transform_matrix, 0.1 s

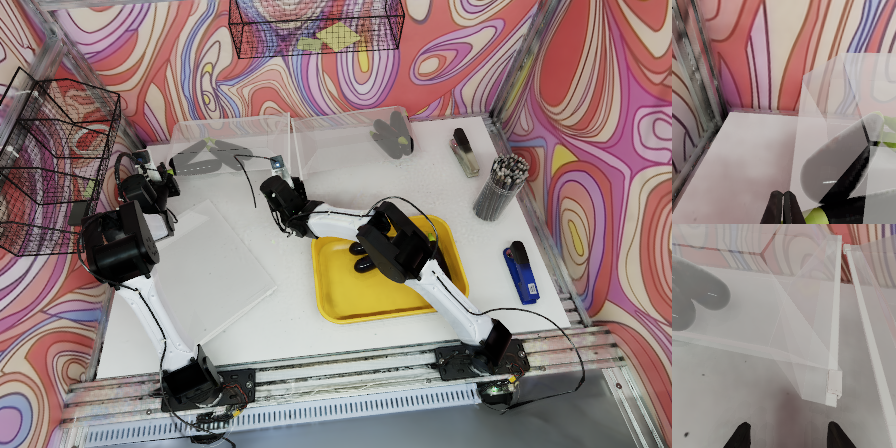R 514 122 49, 89 16 -42, 19 -98 2, 43. L 583 463 72, 97 11 -21, 11 -99 -1, 0. Camera -114 14 865, 50 -3 -86, -10 -99 -3
right matrix: 0.405 0.188 0.895 0.514 0.095 -0.982 0.163 0.122 0.909 0.018 -0.416 0.049; gripper: 0.043
left matrix: 0.210 0.110 0.971 0.583 0.014 -0.994 0.110 0.463 0.978 -0.009 -0.211 0.072; gripper: 0.000

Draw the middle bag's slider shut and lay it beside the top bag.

right matrix: 0.382 0.176 0.907 0.515 0.074 -0.984 0.160 0.123 0.921 0.006 -0.389 0.053; gripper: 0.044
left matrix: 0.241 0.150 0.959 0.574 0.038 -0.989 0.145 0.485 0.970 0.001 -0.244 0.054
